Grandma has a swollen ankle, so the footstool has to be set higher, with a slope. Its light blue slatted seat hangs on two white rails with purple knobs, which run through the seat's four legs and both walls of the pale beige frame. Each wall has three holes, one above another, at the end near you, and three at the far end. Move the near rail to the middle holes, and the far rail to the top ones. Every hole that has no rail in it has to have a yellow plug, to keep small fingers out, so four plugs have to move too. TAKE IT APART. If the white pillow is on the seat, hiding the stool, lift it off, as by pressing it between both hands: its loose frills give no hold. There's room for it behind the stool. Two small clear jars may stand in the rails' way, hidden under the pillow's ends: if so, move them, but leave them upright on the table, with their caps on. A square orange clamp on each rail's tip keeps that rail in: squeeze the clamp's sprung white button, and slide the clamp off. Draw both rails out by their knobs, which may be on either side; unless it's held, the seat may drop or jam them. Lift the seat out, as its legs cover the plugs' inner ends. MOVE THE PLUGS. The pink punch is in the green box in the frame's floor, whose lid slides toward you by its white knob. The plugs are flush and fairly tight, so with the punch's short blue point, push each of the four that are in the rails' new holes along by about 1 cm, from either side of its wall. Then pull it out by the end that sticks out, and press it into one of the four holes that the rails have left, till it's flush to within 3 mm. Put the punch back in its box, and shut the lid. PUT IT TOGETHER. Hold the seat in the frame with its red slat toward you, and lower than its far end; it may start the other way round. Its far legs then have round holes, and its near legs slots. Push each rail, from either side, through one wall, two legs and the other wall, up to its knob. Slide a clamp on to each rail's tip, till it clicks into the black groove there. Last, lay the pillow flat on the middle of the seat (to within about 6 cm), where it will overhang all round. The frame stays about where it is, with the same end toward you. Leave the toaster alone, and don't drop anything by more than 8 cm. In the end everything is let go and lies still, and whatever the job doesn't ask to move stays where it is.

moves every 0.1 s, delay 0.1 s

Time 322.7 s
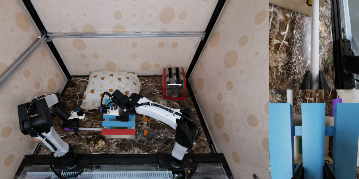C550 R476676342466592520500478598032 L410698330557574464499457410014

L512498496
L510500495
L508502495
L509502495
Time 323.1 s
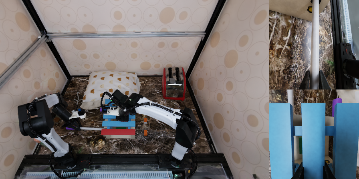C550 R476676342466592520500478598032 L413696331559574466499459409015

L509502495497499500500
L511502494497500500500
L513502494496500500500
L515502494496500499500
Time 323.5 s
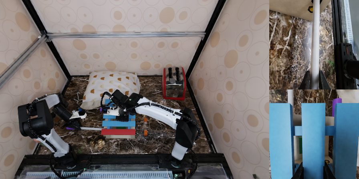C550 R476676342466592520500478598032 L413697331557575467499460409015

L517501494496499498500
L518500494496499497500
L519499494496498497500
L520498494496498497500
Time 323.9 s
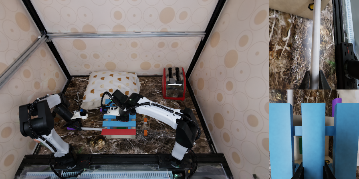C550 R476676342466592520500478598032 L414698331555576466499459409015

R498499500 L522498494497498496500
R497499500 L523497494496497495500
R497499500 L524497495496497494500
R497499500 L526496494496497494500
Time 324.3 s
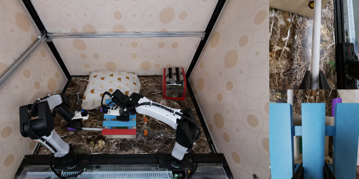C550 R477676342467592520500478598032 L415698331553578466499460408015

R497499500 L527496494496497493500
R496500500 L526496494496497493500
R496500500 L525497494496498494500
R496500500 L524496495496498493500
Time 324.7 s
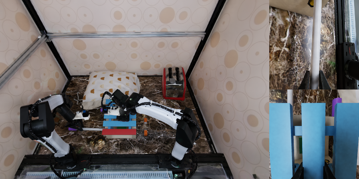C550 R477676342467592520500478598032 L416699330550579465499460409015

R496500500 L523496495497497493500
R496500500 L522495495497496492500
R496499500 L522495496497496491500
R496500500 L522495496497497491500
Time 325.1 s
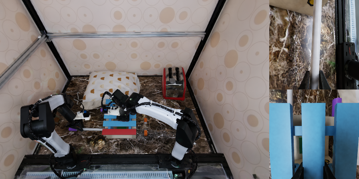C550 R477676342467592520500478598032 L416699330549580464500459409015

R497500500 L522495496497497491500
R497499500 L521495496497497491500
R497500500 L521495496497497491500
R497499500 L521495496497497491500
R497500500 L521495496497497491500
R497499500 L521495496497497491500
R497500500 L520495496497497491500
R497500500 L520495496497497491500
R497500500 L520495496497497491500
R497500500 L520495496497497491500
R497500500 L520495496497497491500
R497499501 L500500500500500500500
R497499500
R497500500
R497500501
R500500500499500501490 L501499499500499498500
R503499500499499501490 L501498498499499497500
R503499500 L500498498499498496500
R503500500 L501497497498498495500
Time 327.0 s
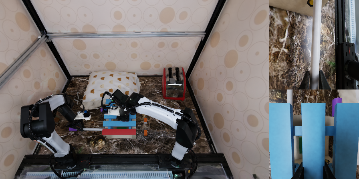C550 R477676342467592520500478598032 L417699330549580464499459409015

R503500500 L501497496498498495500
R503500500 L501497495497498495500
R503500500 L500498495497498495500
R503500500 L500498494497498495500
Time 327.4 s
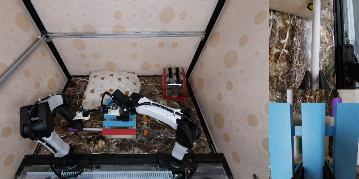C550 R477676342467592520500478598032 L417698330552578466500460408015

R503500500 L500499494497499496500
R503500500 L500501494496500497500
R502500500 L500501494496500498500
R502499500 L499502494496500499500
